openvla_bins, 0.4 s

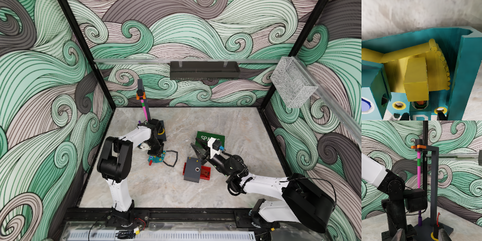R 66 99 707, -76 -62 19, 62 -60 50, 33. L -121 199 933, 22 65 73, 24 -76 60, 28. Camera 879, 0 -64 -77

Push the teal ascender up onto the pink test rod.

128 128 128 128 128 128 92 128 128 128 129 129 128 53
